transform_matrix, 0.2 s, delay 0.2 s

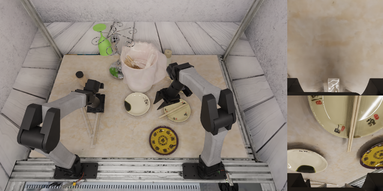R 300 -85 112, -21 37 -91, -88 -47 1, 36. L 304 241 13, 33 1 -94, 0 -100 -1, 40. Camera -82 -18 866, 51 0 -86, 0 -100 0
right matrix: 0.416 -0.885 -0.208 0.300 -0.805 -0.465 0.368 -0.085 -0.422 0.015 -0.906 0.112; gripper: 0.036
left matrix: 0.944 -0.004 0.329 0.304 -0.006 -1.000 0.006 0.241 0.329 -0.008 -0.944 0.013; gripper: 0.040

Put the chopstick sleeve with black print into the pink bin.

right matrix: 0.416 -0.885 -0.209 0.300 -0.805 -0.465 0.367 -0.085 -0.422 0.015 -0.906 0.112
left matrix: 0.945 -0.005 0.328 0.305 -0.007 -1.000 0.006 0.241 0.328 -0.008 -0.945 0.013; gripper: 0.030
